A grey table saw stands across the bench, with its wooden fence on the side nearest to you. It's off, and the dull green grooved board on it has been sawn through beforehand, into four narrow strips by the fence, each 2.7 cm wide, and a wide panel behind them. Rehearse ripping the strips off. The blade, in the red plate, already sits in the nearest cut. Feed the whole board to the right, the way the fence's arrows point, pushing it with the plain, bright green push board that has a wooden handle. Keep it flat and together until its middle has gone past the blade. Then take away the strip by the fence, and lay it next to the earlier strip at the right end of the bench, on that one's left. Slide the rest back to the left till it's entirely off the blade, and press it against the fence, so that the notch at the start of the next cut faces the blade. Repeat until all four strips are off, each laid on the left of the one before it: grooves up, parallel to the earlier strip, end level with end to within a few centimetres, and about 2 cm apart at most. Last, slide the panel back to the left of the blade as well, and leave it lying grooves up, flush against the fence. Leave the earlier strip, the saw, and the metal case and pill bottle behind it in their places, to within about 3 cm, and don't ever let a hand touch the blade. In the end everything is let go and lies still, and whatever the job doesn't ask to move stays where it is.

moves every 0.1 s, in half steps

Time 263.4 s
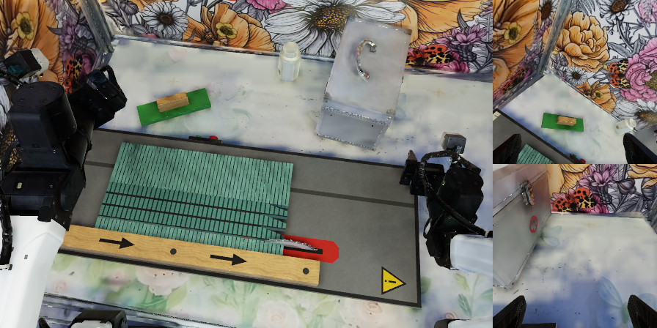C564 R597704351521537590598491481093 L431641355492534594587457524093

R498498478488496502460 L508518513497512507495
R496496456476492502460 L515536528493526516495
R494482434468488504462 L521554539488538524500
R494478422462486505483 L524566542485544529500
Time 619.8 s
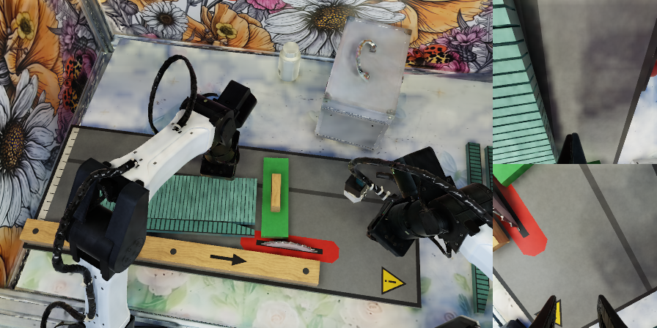C564 R558695307479596520563497578037 L484710348504599512516488598000

R520508466490468500500 L501526482486500502500
R511508472490474502500 L502526479486500502500
R508508478490478502500 L500526478484500503500
R509508482492484501500 L502526475484500503500
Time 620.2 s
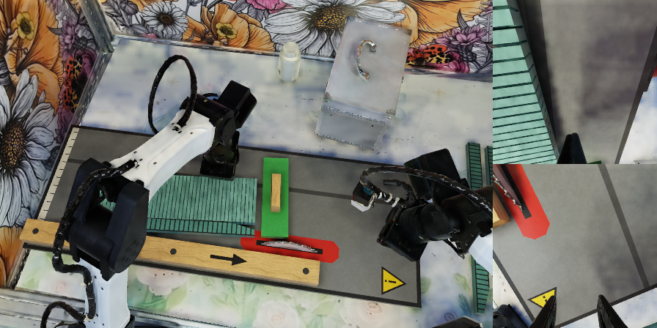C564 R562695305478596517554497584037 L484711348504599511516488598000

R509506484492486501500 L501526473482500503500
R509506484494486501500 L501526473482500503500
R510506486494488503500 L501526473482500501500
R503506485492490503500 L502524477484500501500
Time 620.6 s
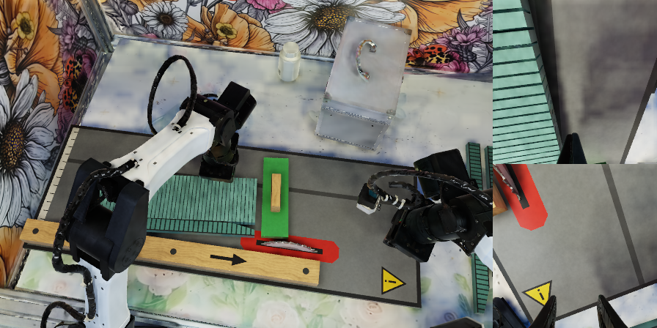C564 R565695305479596517550496586037 L484711346504600509516491598000

R498506486492492503500 L503524481486500501500
R492506487491494504500 L503524481486500502500
R492506489491496504500 L503524483488500502500
R492506489491498504500 L503524483488500502500
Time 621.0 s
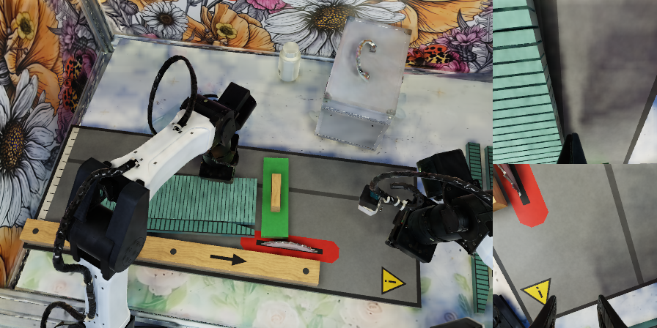C564 R565695304478596517549496587037 L484711345504600507516493598000

R492506489491498504500 L502522487490500502500
R492504491492498503500 L501516492492500501500
R495504495494498503500 L501506496
R495502497
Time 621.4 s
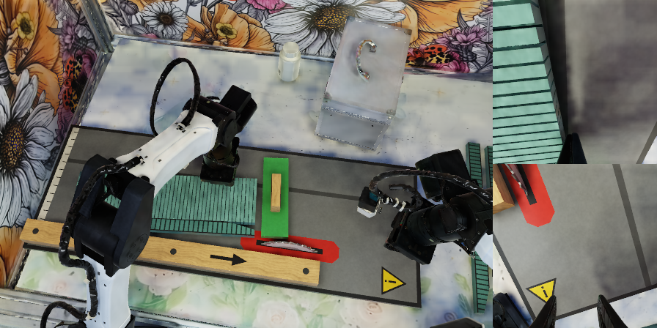C564 R564696303477596514548499588037 L484714345503600504516496599000

hold
hold
hold
hold
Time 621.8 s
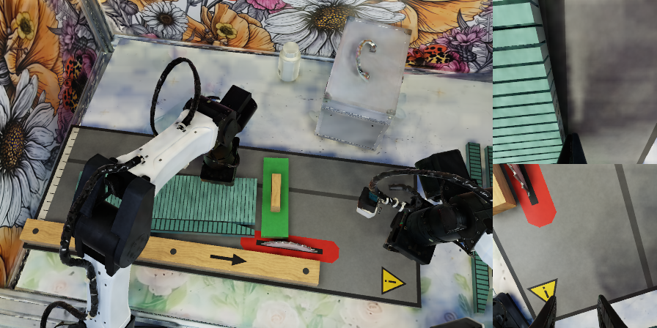C564 R564696303476596513548500588037 L484714345503600503516496599000

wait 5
L494500481492500501500
L490500465487500504500
L485500450479502506500
L480498436473502509500
L478498425467502510500
L475498415463502511500
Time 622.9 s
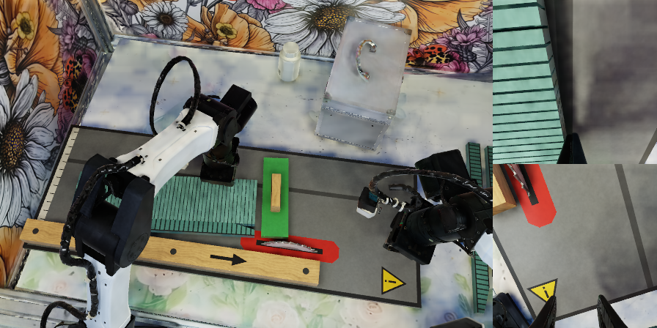C564 R564696303476596513548500588037 L484713343503600501516499599000

L471498406462502513500
L469498398458504514500
L469498394456504514500
L468498392456504514500
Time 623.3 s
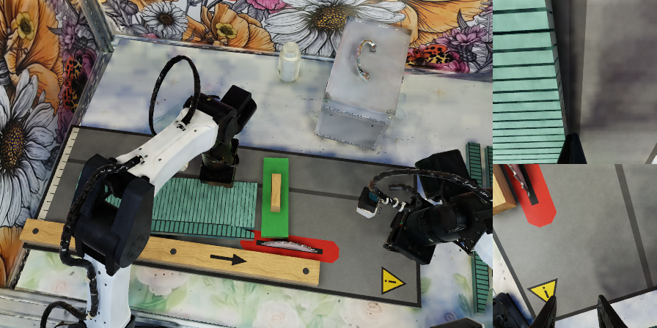C564 R564696303476596513548500588037 L483713341502600498515502599000

L469496394456504514500
L469496396455504512500
L469496396457504512500
L469494398457504512500
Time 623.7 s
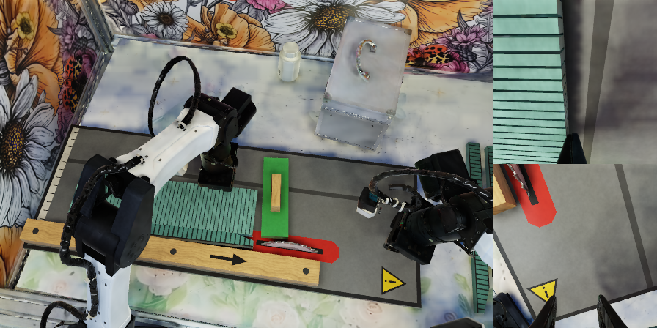C564 R564696303476596513548500588037 L483712338502600492515507599000

L468494402460504513500
L469494404460504513500
L469494406460504513500
L469492404460502513500
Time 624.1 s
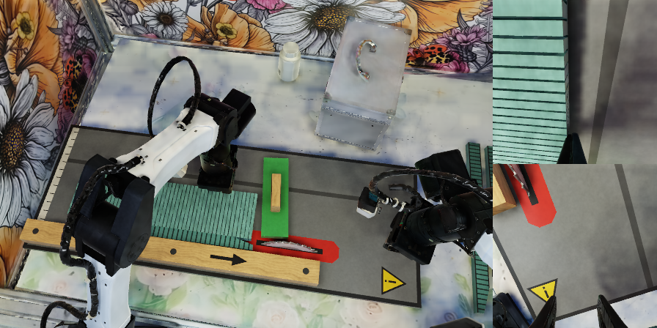C564 R564696303476596513548500588037 L482712337502599490515510598000

L468492402458502514500
L468492402458502514500
L467490398455502512500
L467490394453502512500
L467490396455502512500
L467490396455502512500
L475496419465502510500
L481502442475502507500
L482502444477502506500
L487504460483502505500
L491508473490502502500
L493510485494502501500
L493510485494502501500
L497510492498502500500
L498510500502502500500
L499510506504502499500
L500510512506502499500
L501510518510502498500
L504512524512502498500
L507512527514502498500
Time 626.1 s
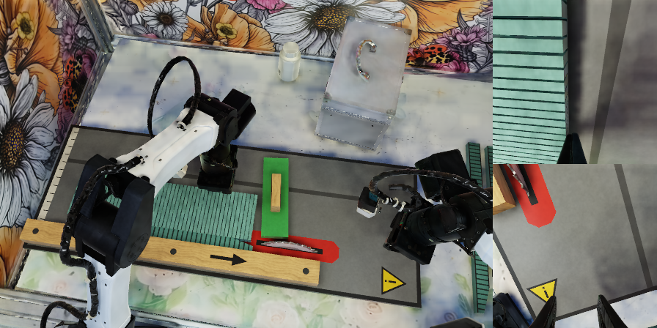C564 R564696303476596513548500588037 L483712337502599490515510598000

L505510526514502498500
L504510522512502498500
L502510520510502498500
L501510518510502500500
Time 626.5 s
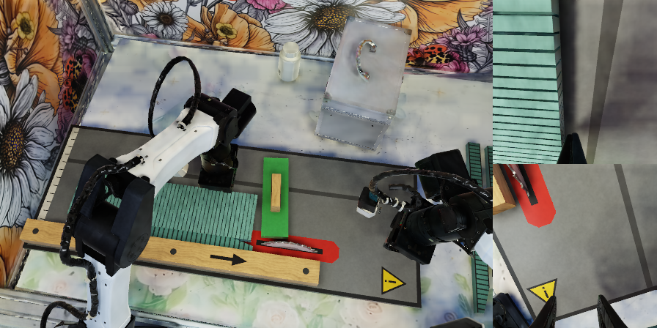C564 R564696303476596513548500588037 L483712337503600491515509598000

L501510518510502500500
L501510518510502500500
L499508516508502501500
L498504513506502501500
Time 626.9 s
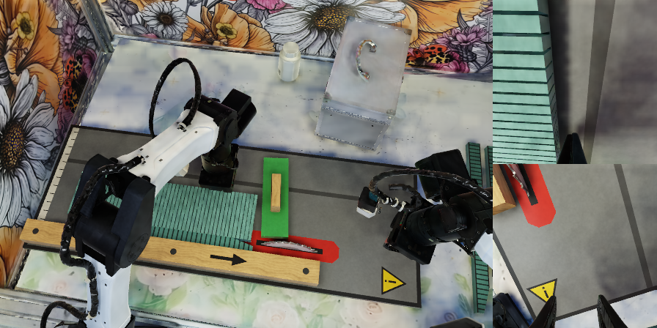C564 R564696303476596513548500588037 L483714339503600494516506599000

L499502508
hold
hold
hold
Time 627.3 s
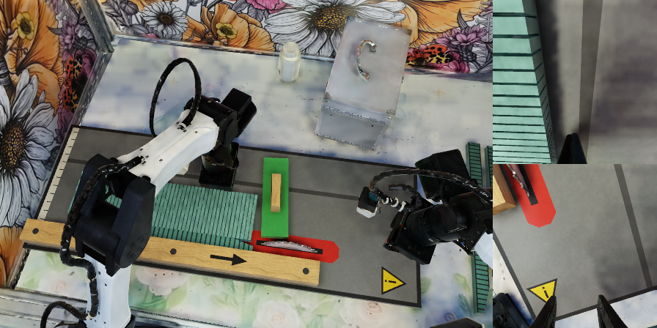C564 R564696303476596513548500588037 L483714340503600495516504599000

hold
L497472494502498502500
L494446491505498503500
L501416492511508506500
L512386498519518505500
L527386503525532504540
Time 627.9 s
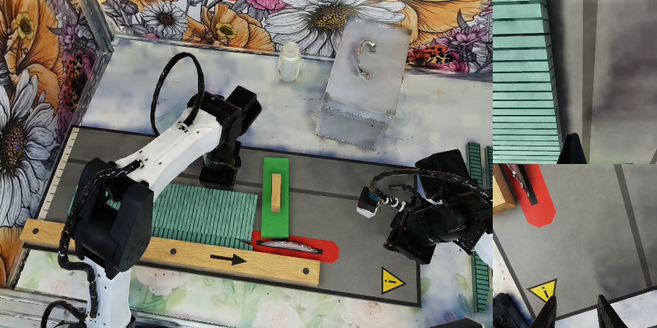C564 R564696303476596513548500588037 L484707339499600499521502598007

L531404501525542504540
L528436495522548508534
L528456497520550509509
L531460501522552508505
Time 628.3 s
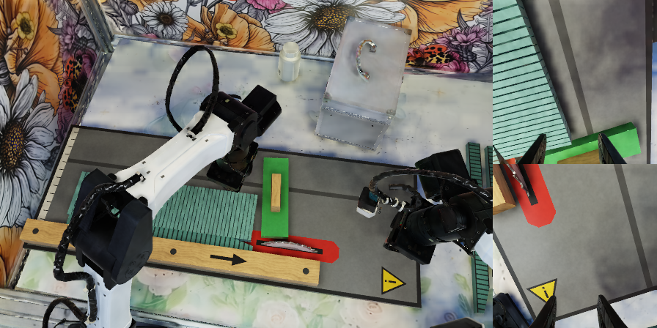C564 R564696303476596513548500588037 L490701338495600507544496590047

L534460506523552506500
L536460508523552506500
L536460506523552504500
L533462504523552506500
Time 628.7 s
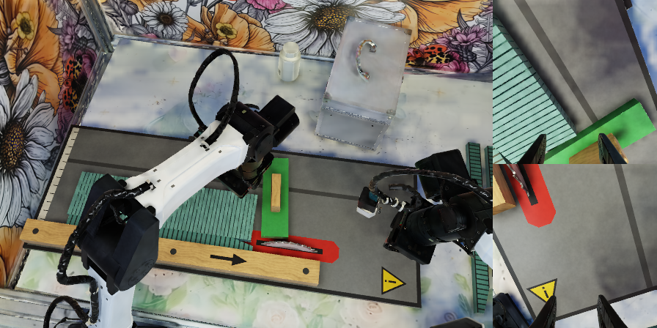C564 R564696303476596513548500588037 L495701336492599514566495575047

L533464504521554506500
L531464503521554506500
L531464503521554506500
L533462502523552506500
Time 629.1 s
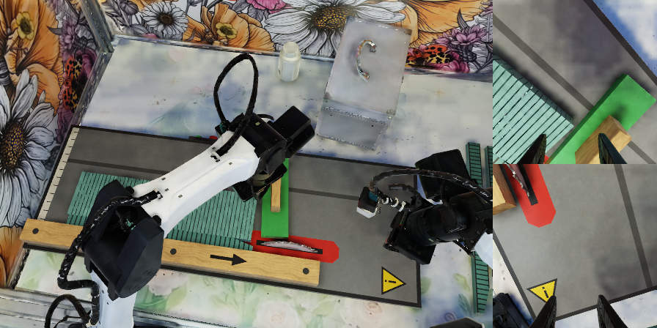C564 R564696303476596513548500588037 L500701335491597522584495554047

L535460504523552504500
L538460505523554504500
L538460505523554504500
L538462505523554504500
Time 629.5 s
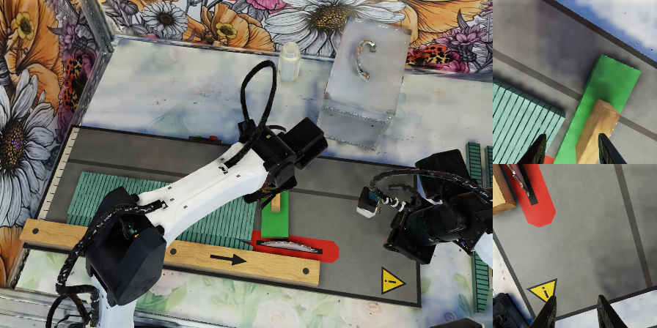C564 R564696303476596513548500588037 L505700334493595529596498529047

L540464505523554504500
L540468505523550502500
L538472507522546500500
L534474508520538496500
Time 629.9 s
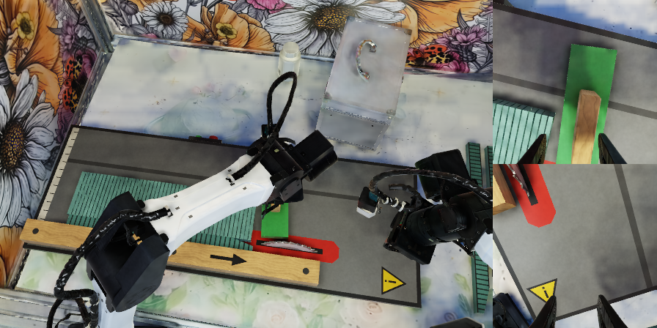C564 R564696303476596513548500588037 L509701332496594535600502505047

L526474511517526495500
L521474513515514491500
L517476513513508492500
L514480512512506490500
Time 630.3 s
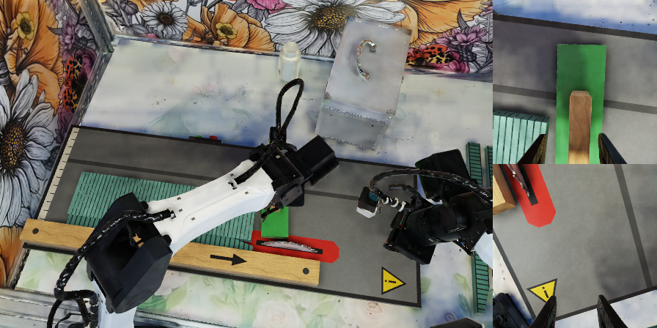C564 R564696303476596513548500588037 L511703332498593537600504497047

L514482510510504490500
L514480508510502490500
L516470509510502490500
L516468509510502490500
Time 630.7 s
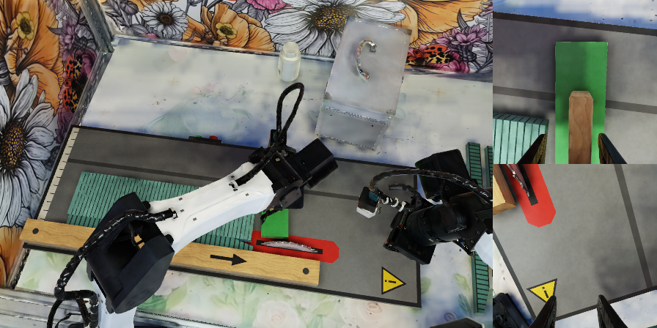C564 R564696303476596513548500588037 L511705332498593537600504495047

L514468510510500490500
L512468510510500490500
L512468510510500490500
L510470508509500492500
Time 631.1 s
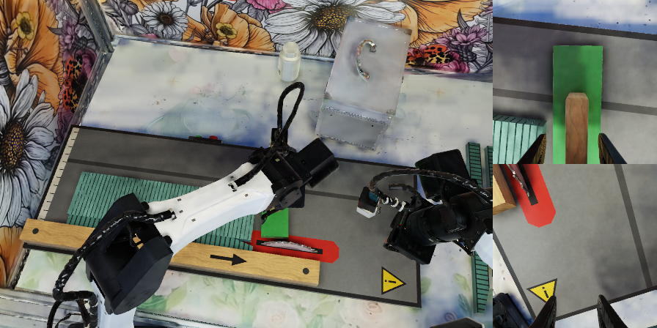C564 R564696303476596513548500588037 L512703333500592539600502495047

L507476505507500493500
L505488503
L502496502
hold
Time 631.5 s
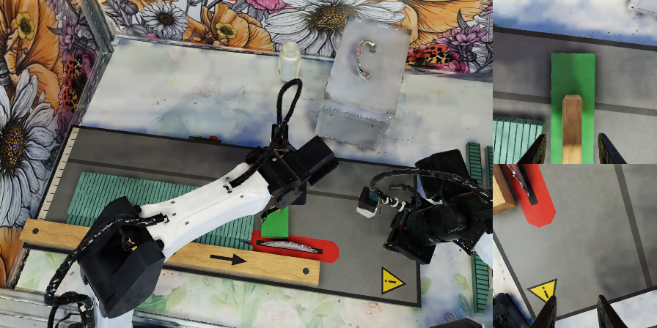C564 R564696303476596513548500588037 L512701333502591542600500495047

L498504498
L498504498
hold
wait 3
L502520500
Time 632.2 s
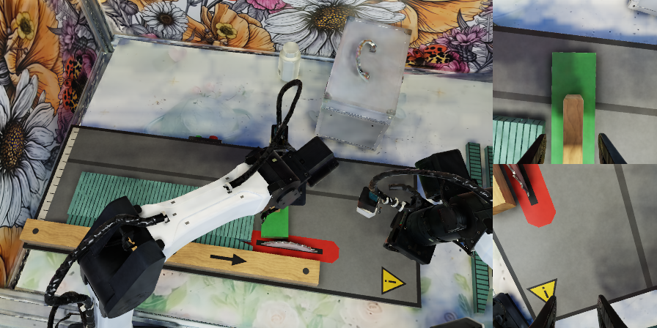C564 R564696303476596513548500588037 L512701333502591541600500495047

L504538501
L504546499
L506548501
L506544501
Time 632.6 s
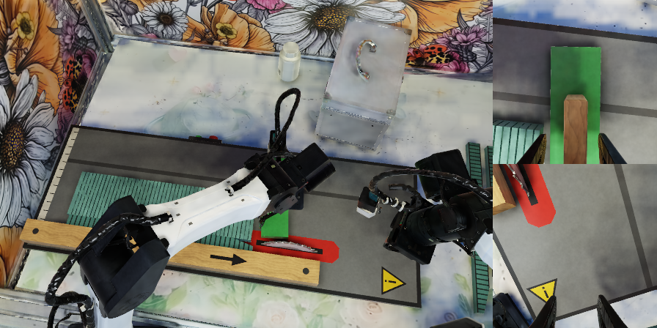C564 R564696303476596513548500588037 L512706333502591542600500495047

L504542501
L504534501
L504526501
L504522501498500502493
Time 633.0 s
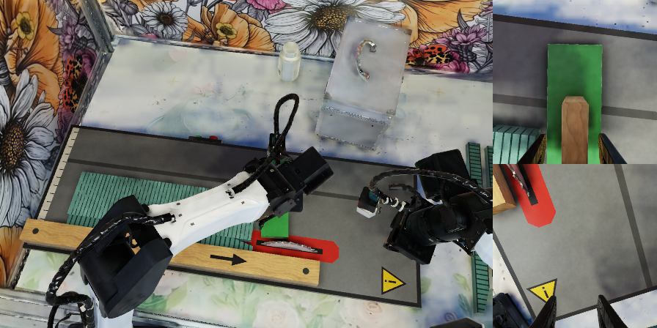C564 R564696303476596513548500588037 L512708333504591542600498495046

L504522501497500505493
L502522500497500505495
L500522500497500505500
L502518500
